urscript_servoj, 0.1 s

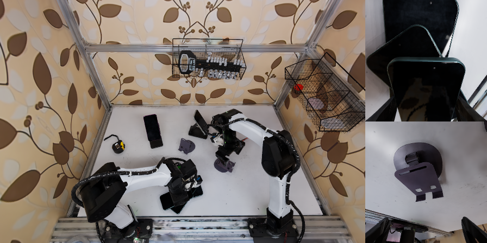R joints 28 118 97 -87 4 -11, 284 -163 90, -23 -19 -95, 66 -75 0, 93. L joints -58 85 46 -48 3 12, 128 91 33, -1 -11 -99, -93 -36 4, 71. Camera -162 77 885, 65 -1 -76, -1 -100 0
servoj([0.4873, 2.0552, 1.6869, -1.5211, 0.0698, -0.1951]) # right
rq_move(1) # right
servoj([-1.0039, 1.4824, 0.8108, -0.8305, 0.0580, 0.2052]) # left
rq_move(61) # left

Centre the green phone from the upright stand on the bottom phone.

servoj([0.5767, 2.0543, 1.7737, -1.5174, -0.0306, 0.2322]) # right
servoj([-1.0026, 1.4722, 0.8246, -0.8537, 0.0600, 0.2087]) # left
rq_move(175) # left
